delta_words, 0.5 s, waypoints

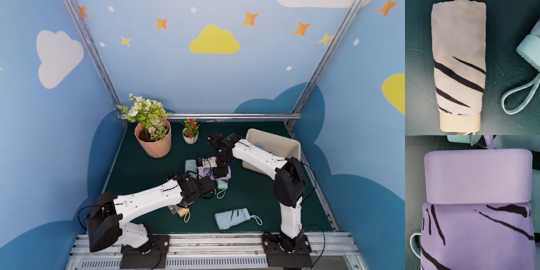R 70 777 420, -23 97 -3, -3 2 100, 51. L -90 771 290, -23 92 31, 79 -1 61, 88. Camera 898, 1 76 65, 100 -1 0

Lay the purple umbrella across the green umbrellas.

R left 36 down 60 away 20 tipaway 2 tipleft 1 close 41 L left 9 up 5 near 4 ccw 1 tipleft 1 open 1
